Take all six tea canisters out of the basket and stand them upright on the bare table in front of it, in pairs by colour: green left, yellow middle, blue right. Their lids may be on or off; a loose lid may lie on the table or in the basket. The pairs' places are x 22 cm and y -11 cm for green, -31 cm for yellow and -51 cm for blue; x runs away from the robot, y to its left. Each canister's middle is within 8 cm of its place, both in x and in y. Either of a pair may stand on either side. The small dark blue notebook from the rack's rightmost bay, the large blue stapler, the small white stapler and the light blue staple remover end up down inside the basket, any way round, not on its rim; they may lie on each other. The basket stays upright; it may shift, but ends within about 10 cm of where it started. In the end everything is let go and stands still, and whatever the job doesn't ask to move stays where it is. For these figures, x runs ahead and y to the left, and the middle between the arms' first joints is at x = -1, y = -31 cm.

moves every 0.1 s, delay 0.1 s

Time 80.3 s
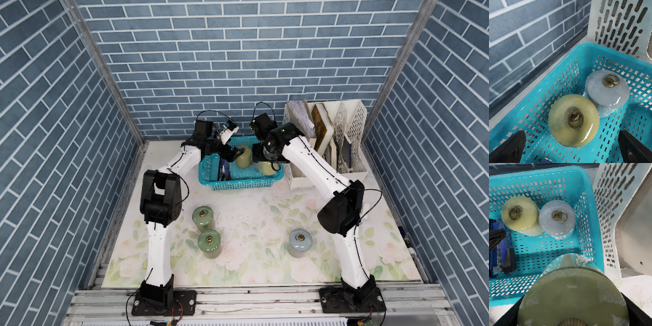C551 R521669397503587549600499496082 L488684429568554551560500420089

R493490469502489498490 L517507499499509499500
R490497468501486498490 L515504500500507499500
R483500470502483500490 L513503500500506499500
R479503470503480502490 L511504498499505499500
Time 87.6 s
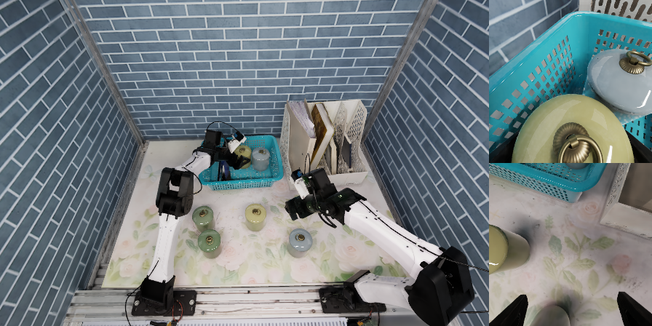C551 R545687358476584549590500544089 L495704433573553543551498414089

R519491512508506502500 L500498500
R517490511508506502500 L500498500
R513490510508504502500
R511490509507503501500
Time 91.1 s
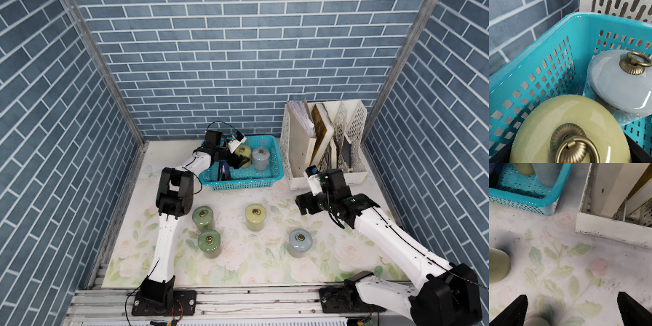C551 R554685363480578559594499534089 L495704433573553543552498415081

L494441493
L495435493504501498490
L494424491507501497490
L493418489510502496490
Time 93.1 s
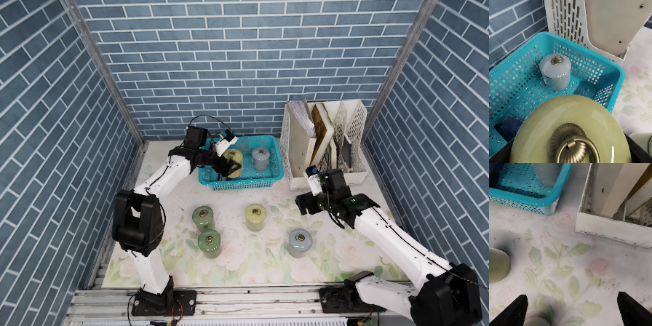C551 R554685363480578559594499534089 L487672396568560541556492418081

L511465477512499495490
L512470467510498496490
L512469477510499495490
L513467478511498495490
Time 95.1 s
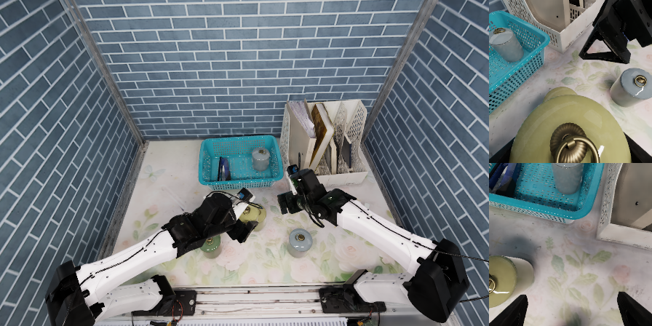C551 R537683363482578560595497532089 L500674339561561551564500423081

R481484536508513503500 L510487493507490492490
R474485543509513503500 L512491487508490492490
R480486534509510504500 L513486491507493491490
R483486536510510504500 L513487497507492490490
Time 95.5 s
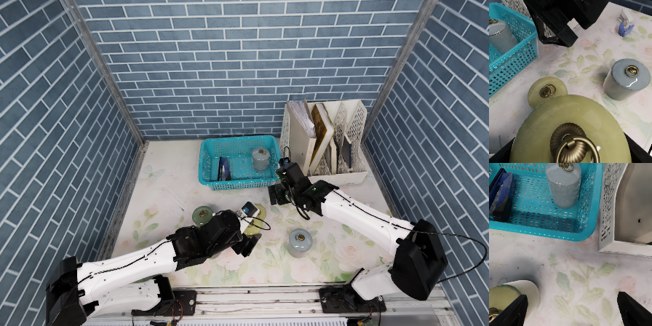C551 R531683371488576564597496522089 L502679331557562554566503425081

R487486542510511504500 L513488500507491488490
R484487551511512504500 L515495496507491489490
R488489542509510504500 L515494496506494490490
R490490541509510504500 L515497502505493490490
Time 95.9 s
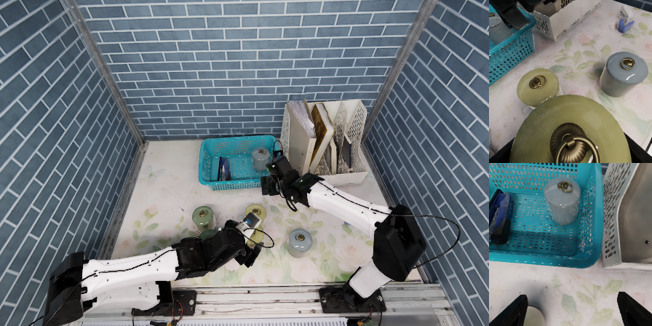C551 R526683381492573568599496515089 L503684326556560557569504428081

R491489545509511503500 L515501507505492490490
R488490553510511503500 L516508506505492490490
R491492541509509503500 L515502505505494491490
R493494540508509502500 L515500509505494490490
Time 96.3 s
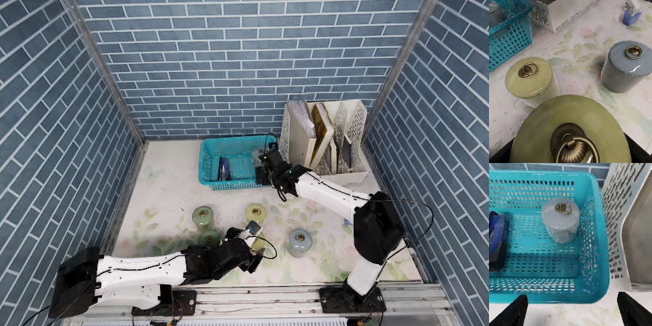C551 R523684393497570571600496508089 L504692324553561559572505430081

R493493542509509502500 L515499515506494489490
R490492552510510503500 L515506518506493489490
R494495540508509502500 L513502515505495491490
R495496539507508502500 L512498516505495490490
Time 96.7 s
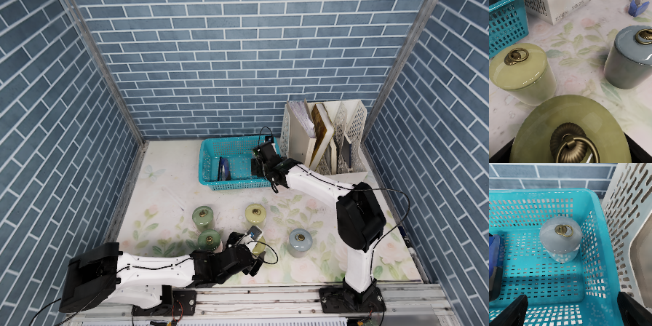C551 R520685404501567575600496502089 L504701325552561560573505432081

R494495540507508502500 L514491518506495488490
R493495543507508502500 L514493518506496489490
R497498536506508501500 L512494515505496491490
R499501528504507500500 L512492512505497492490
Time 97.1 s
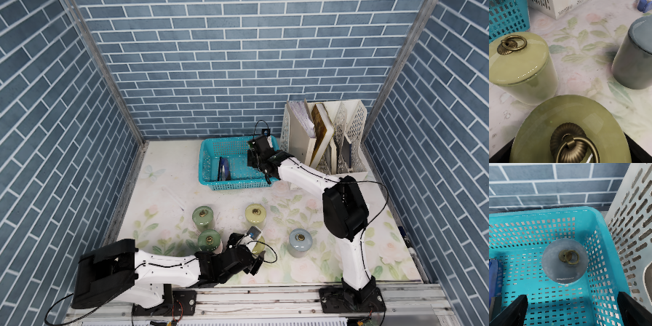C551 R517685415504563577600498496089 L505705327552559562575504434081

R500500524503506500500 L510495509504498494490
R499499522503505500500 L508496508504498495490
R501500520503505500500 L507498507504498496490
R502501516502505499500 L505499507503499497490
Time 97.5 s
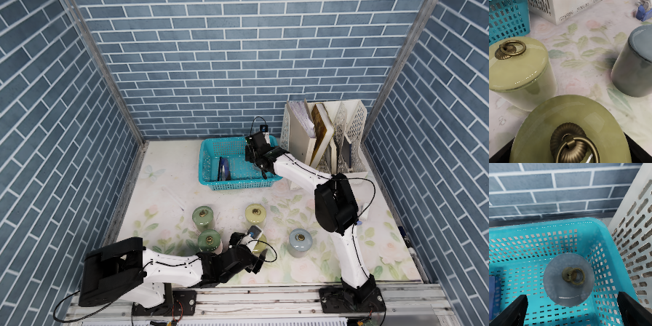C551 R515686421506562579600498493089 L506705328553556563576502435081

R502501512502504499500 L504499506503499498490
R502501511502504500500 L503501505502499499490
R502500512502504500500 L503503505
R501500515502504500500 L503504505
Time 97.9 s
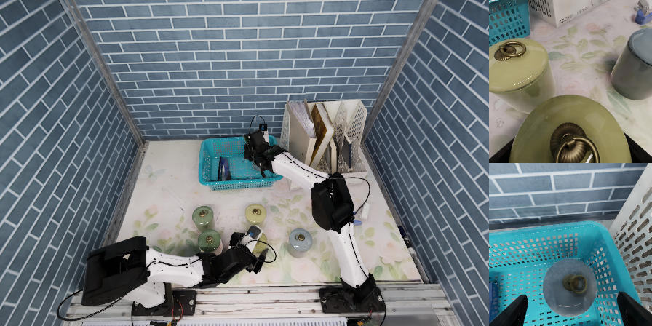C551 R515687424508561579600498492089 L507705329555554564576500435081

R501501515502504500500 L502506505
R502502511502504500500 L501506504
R503502507501503499500 L500506504
R503500506501503500500 L500506503
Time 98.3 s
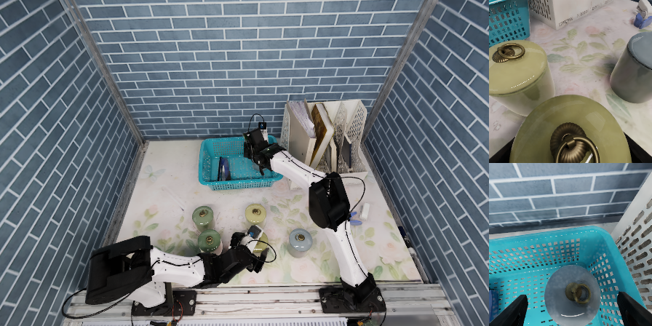C551 R514687427508561579600498491089 L508705329555552565576499435081

R503499506502503500500 L499506503
R503499506502503500500 L499505503
R503500506502503500500 L499506503
R502499505502503500500 L499506503
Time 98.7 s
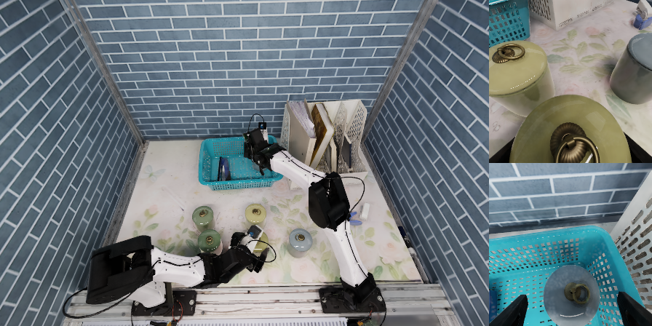C551 R515687427509561579600497491089 L508705330556552565576499436081

R502499504 L498505502
R501498502 L498505501501500503490
R500498501 L497505500500500503490
R499498501 L497505500500500503490
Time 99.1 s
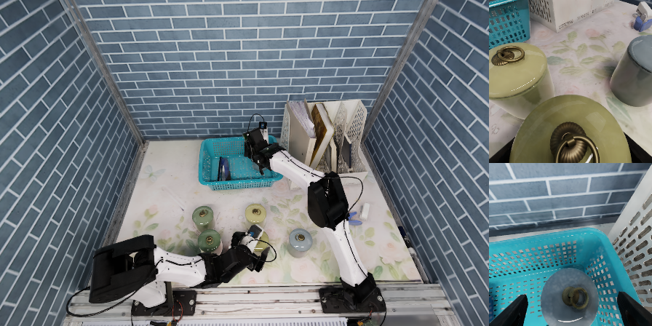C551 R515687428511560579599497488089 L509705330556551566577499436081

L497505500500500503490
L497505500500500503490
L497505500500500503490
L496505500500500503490
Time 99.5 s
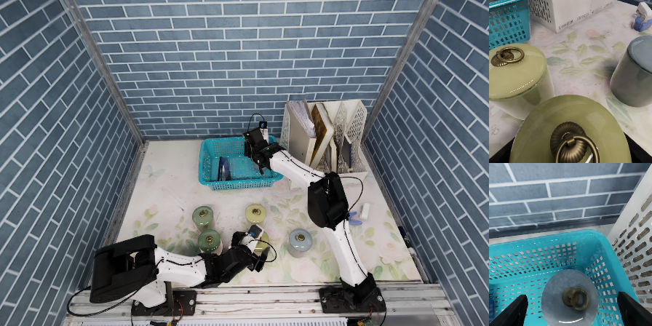C551 R515687428511559580599498488089 L509705330556550566576499436081

R499503502 L496505500500500503514
R498504503 L496505500500500503510
R498511505498499501500 L496505499499500503508
R498517507497500501500 L500498499
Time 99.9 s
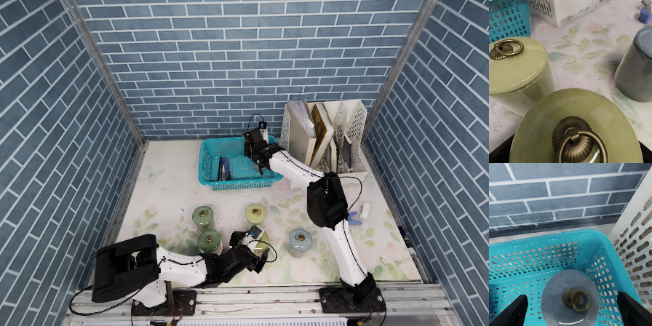C551 R515688429511560580599497488089 L507708330554553565576503435089

R499522505497500501500 L502490496
R499526502496499501500 L501485494500500497500
R499528499497498501500 L497474489500500497500
R498529498498498501500 L494463486501500496500
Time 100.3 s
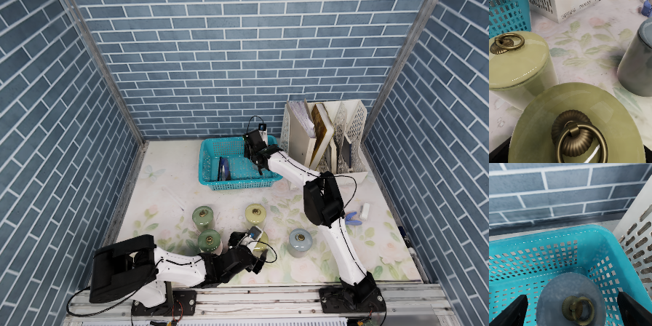C551 R515693431512561579599497487089 L506707330552555565576504435089

R498530497497498501500 L492455483500499495500
R498527498 L490453483500499496500
R498523498 L489456484499498497500
R498520498 L478465492498494499500
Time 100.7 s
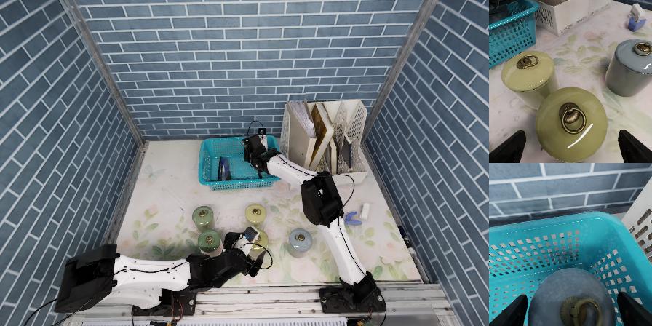C551 R515699431512561578599497487089 L503695324555552565575503434089

R499518497 L468473500497491500500
R499517497 L462479506497489501500
R499515496 L460484510496487501500
R499512497 L458487515496486500500
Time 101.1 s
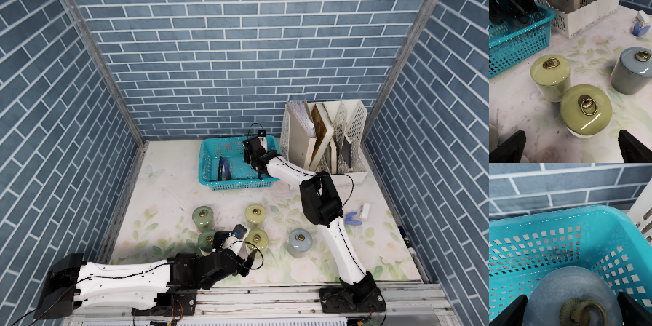C551 R515701431512561578599498487089 L496688323551553567578504438089

R499512496 L457490517496485499500
R500512496 L470491512497489498500
R500510496 L471492510497490498500
R500506498 L470494512496490498500
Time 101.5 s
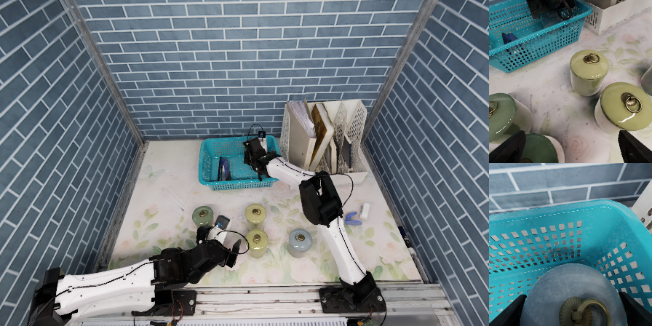C551 R515703431511561578599498488089 L482686329539556573587504451089

R499502499 L463492516496488497500
L475491510497492496500
L477493508497493497500
L476494509497493497500
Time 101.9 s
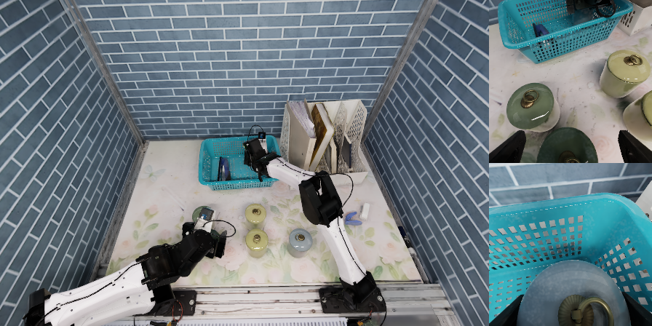C551 R515704430510563577599498488089 L469686334526558577594504465089

L468494514497490497500
L478492510498494497500
L480492509498496496500
L479492511498496496500
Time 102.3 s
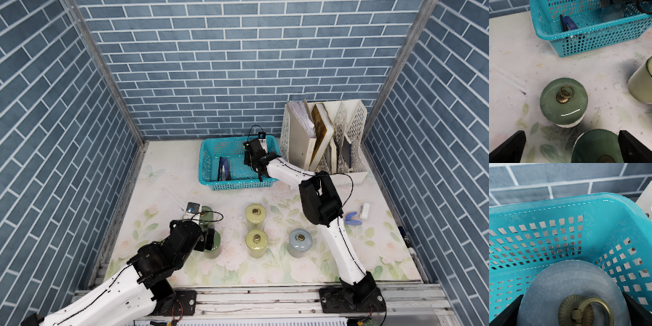C551 R515704430510563577599498488089 L457686339514561578598504479089

L471491516498493496500
L483489512500497496500
L486487512501499495500
L486485514502500495500
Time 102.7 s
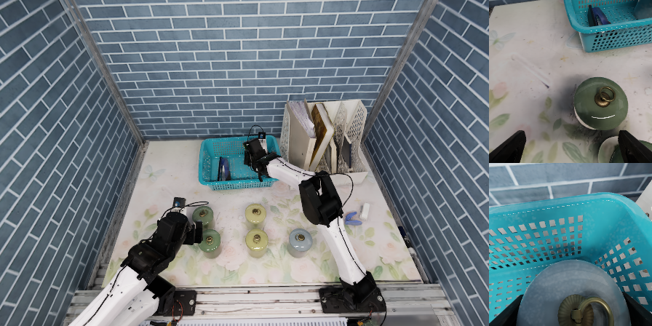C551 R515704430510563577599498488089 L445688342504565575600505491089

L479484517502497495500
L487483516503499495500
L494482516504502495500
L497481516506503496500
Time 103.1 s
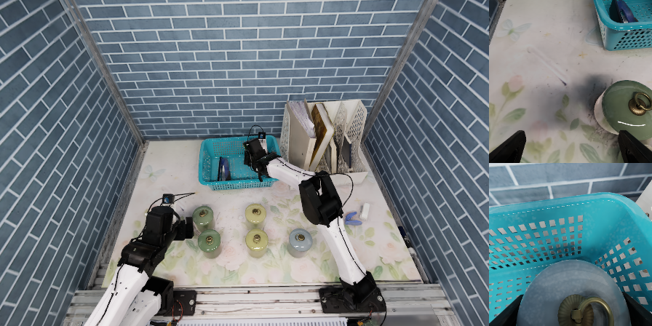C551 R515704430510563577599498488089 L435689345497569572600504500089

L497479517507503496500
L498478517508503496500
L500477517508503496500
L501477516509503496500
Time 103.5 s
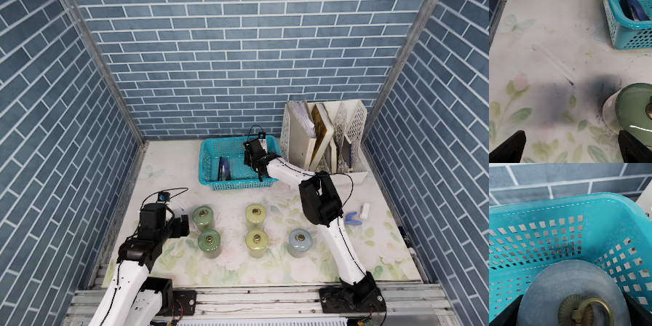C551 R515704430510563577599498488089 L431690346496571570600503502089

L501478516509503497500
L501478515509502497500
L500478515509502497500
L502478515509502497500
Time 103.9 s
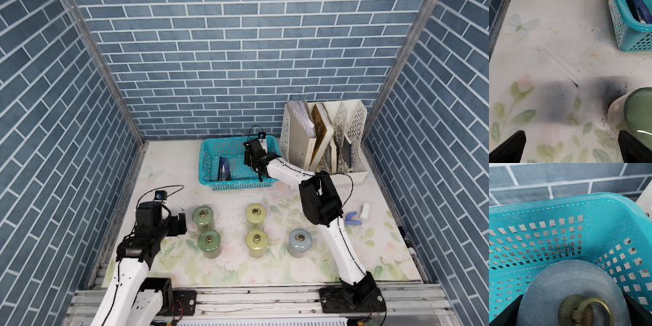C551 R515704430510563577599498488089 L429690347495571570600503504089

L503477514509503497500
L506477514509503497500
L506477513509503497500
L507477513509503497500
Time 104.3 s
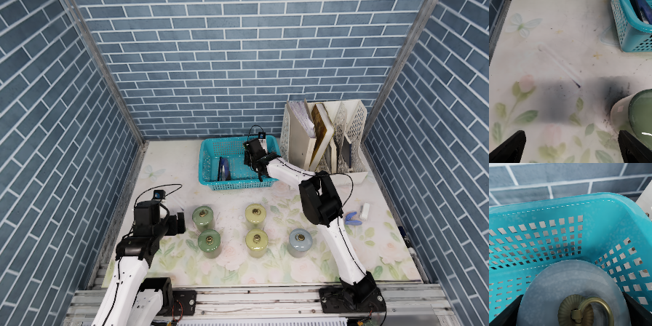C551 R515704430510563577599498488089 L428690348495572570600503504089

L507477512509503497500
L505480511508502498500
L504487507505501498500
L502495503
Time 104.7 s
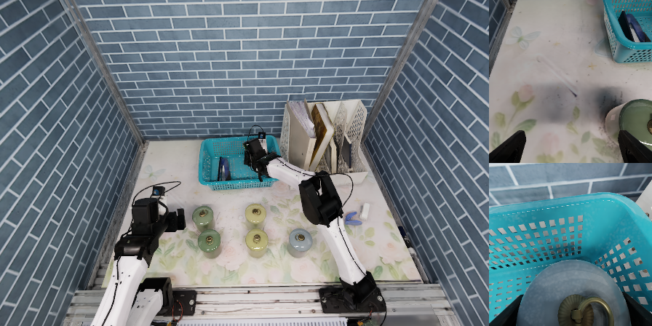C551 R515704430510563577599498488089 L429685351498567574600501502089

hold
hold
hold
hold
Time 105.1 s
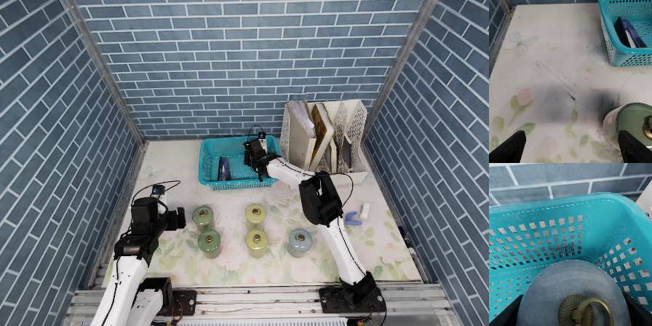C551 R515704430510563577599498488089 L429684351499566575600500501089

R501500500500500499477
R501500500500500499477
R500500500500500500487
R500500500500500500487
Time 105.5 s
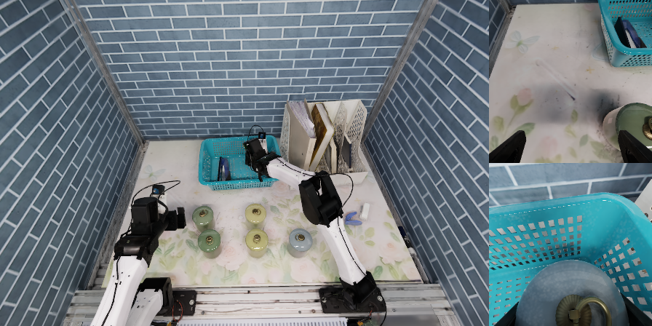C551 R515704430510563577599498488080 L429684351499566575600500502089

R500500500500500500487
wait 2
R500495500
R500491500
R500479500
R501468499
R501451493
R500433489
R505416480505499502490
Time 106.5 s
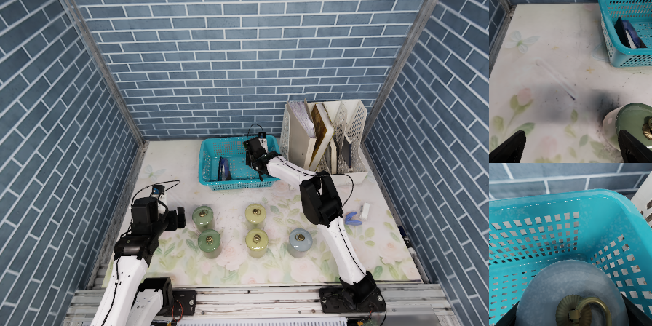C551 R516704429512565575599495488080 L429684351499566575600500502089

R505418484507500504490
R503422491510500505490
R506416488511501506490
R511416476509501505490
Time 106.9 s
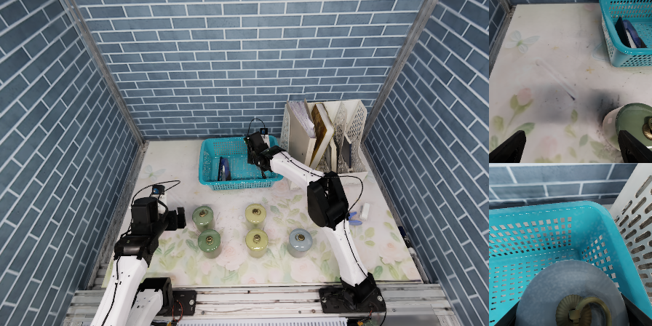C551 R518695424513568572599493489080 L429684351499566575600500502089

R510425478509501504490
R512415472510501505490
R508427482511501506490
R511429469510501505490
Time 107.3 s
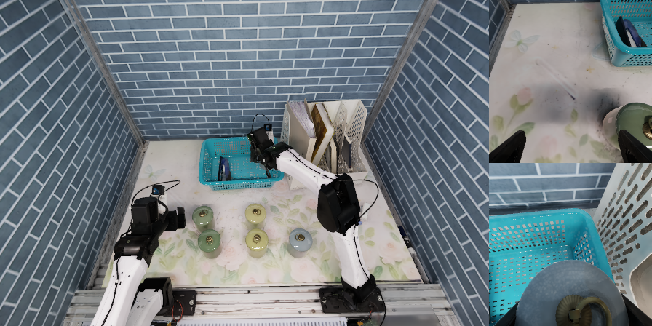C551 R521683416512568572599493490080 L429685351499566575600500502089

R511428459510502505490
R508436465509501505490
R508436466511502506490
R510441468511502506490
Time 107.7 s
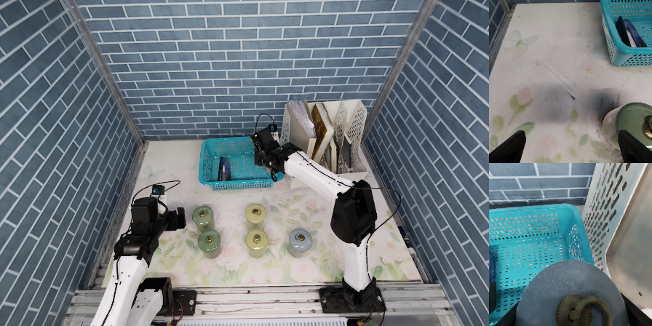C551 R524674405512569572599492491080 L429685351499566575600500502089

R516448462510503505490
R511451472510502505490
R513451471510502506490
R515452470510503506490
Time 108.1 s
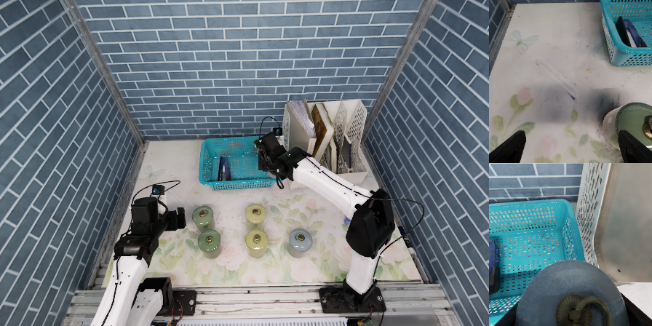C551 R527669395512568572599492491080 L429685351499566575600500502089

R520454462510503505490
R516456471510502505490
R517458471510500505490
R520462470510497506490
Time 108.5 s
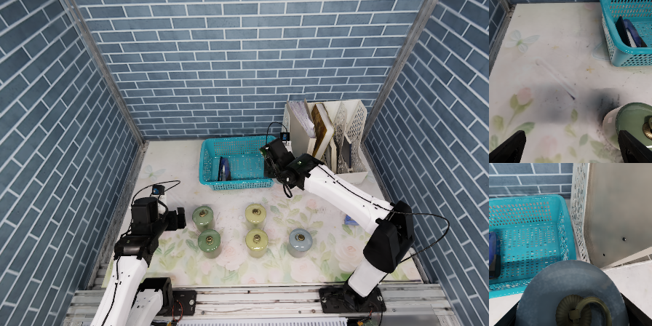C551 R532664385511568572599493491080 L429685351499566575600500502089

R523466463509495505490
R516464472509495506490
R513464474509491507490
R514472473508488506490
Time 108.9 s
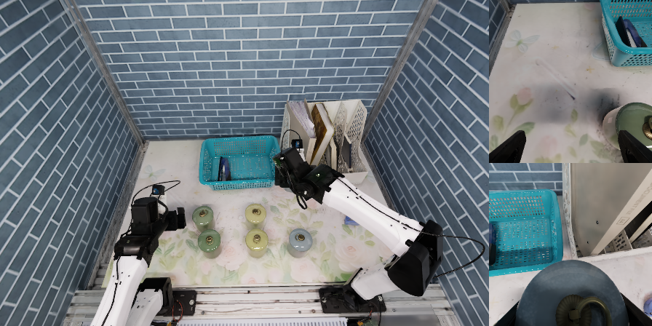C551 R539661374509567574600493494080 L429685351499566575600500502089

R519480466507485505490
R513476475508488506490
R513477478509486507490
R513482479508484507490
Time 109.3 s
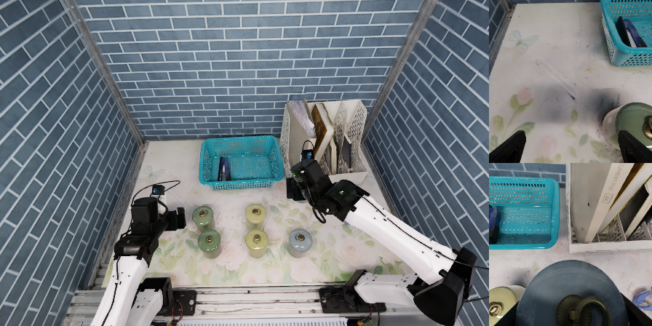C551 R546662364501568574600493505080 L429685351499566575600500502089

R517490474507481506490
R515493475508479507490
R512496478509476507490
R507498482509476507490
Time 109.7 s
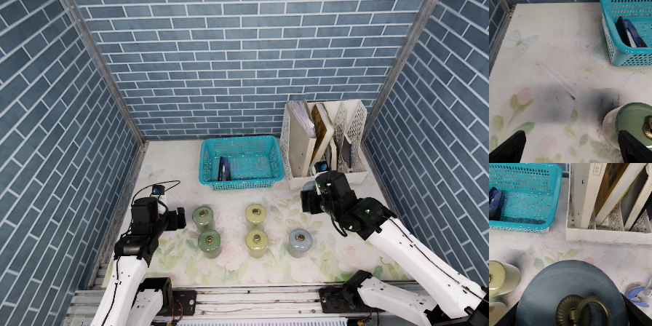C551 R554666356493569572599495515080 L429685351499566575600500502089

R502502489510474507490
R497505495511473507490
R495506498512473507490
R491507504514472507490
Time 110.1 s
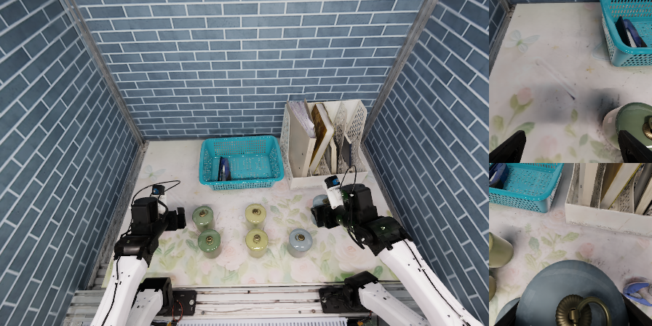C551 R563677349481572567596498529080 L429685351499566575600500502089

R487505509516471507490
R486506513517470507490
R484494514517475506490
R484495518518476506490
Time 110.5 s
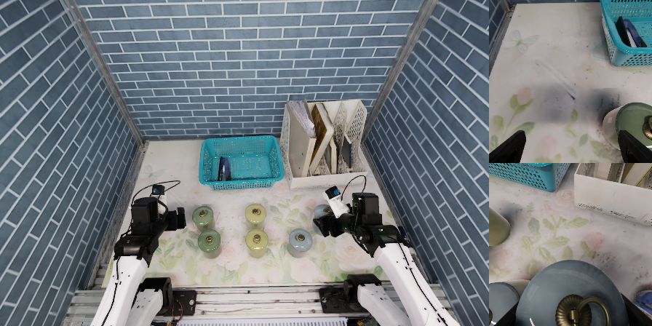C551 R567692347467574559589504545080 L429685351499566575600500502089

R484497522519477505490
R486504523517478506490
R488496520517482505490
R487490521518484505490
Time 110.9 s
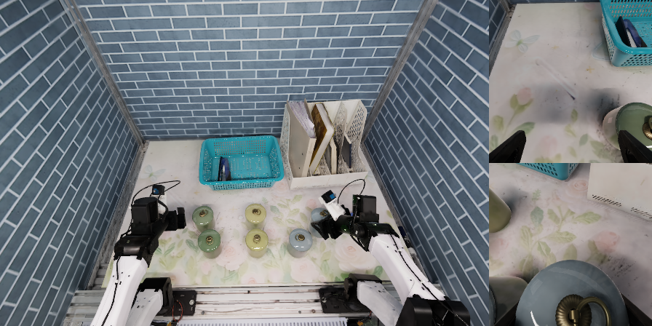C551 R566702349457573553582507557080 L429685351499566575600500502089

R487485522519486505490
R488489521517487505490
R490491516514489504490
R490494510511491504490
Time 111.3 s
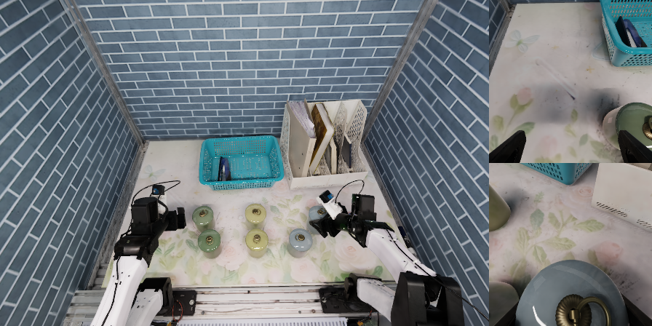C551 R565705353452569554577504564080 L429685351499566575600500502089

R491497505508493503490
R492499501506495503490
R493501499504496503490
R494503498502496503490
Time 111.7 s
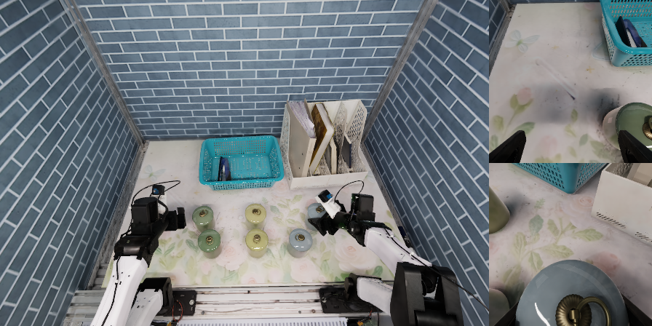C551 R565705357449564557574499567080 L429685351499566575600500502089

R495506497501497502490
R496507496500497502490
R496507494
R497507493
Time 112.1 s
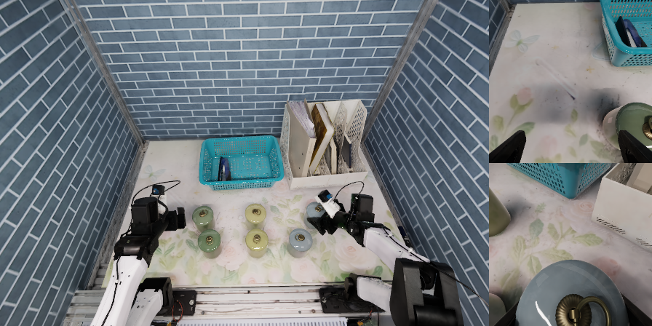C551 R564705358447561558573498568080 L429685351499566575600500502089

R497508492
R497508491
R497508491
R498508491
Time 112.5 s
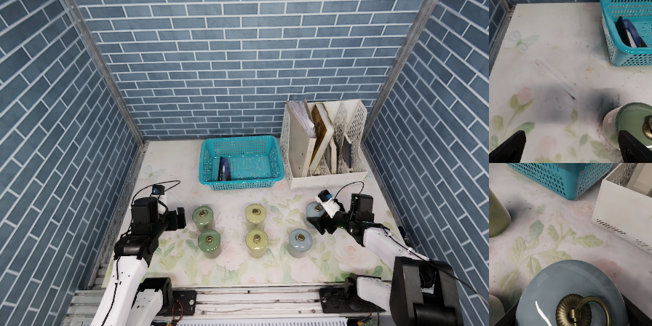C551 R564705358446560559573498569080 L429685351499566575600500502089

R498508491497499500490
R498508491497499500490
R498508491497499500514
R498508491497499500510
R498507491497499500509
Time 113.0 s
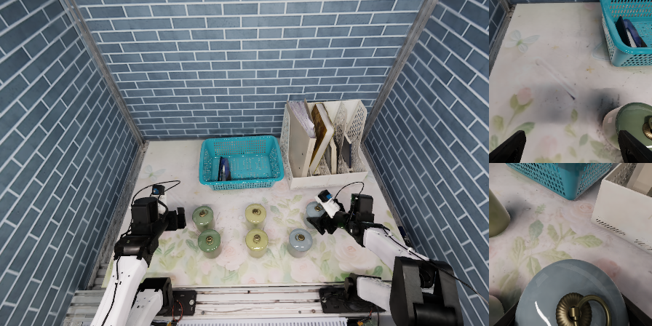C551 R564706357447561558573499568085 L429685351499566575600500502089

R497498497
R497494500502498501500
R497494500502498501500
R497494501
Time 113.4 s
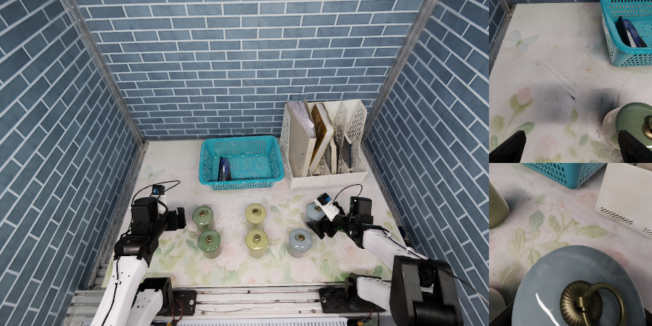C551 R564709356447564556573500568089 L429685351499566575600500502089

R497494501
R499490500
R501486499
R505476496
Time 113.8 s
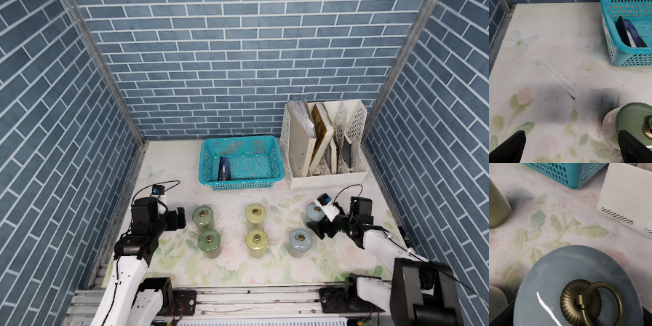C551 R564708355447564556573500569089 L429685351499566575600500502089

R508467494
R513453488
R515447481
R516457480496504501500
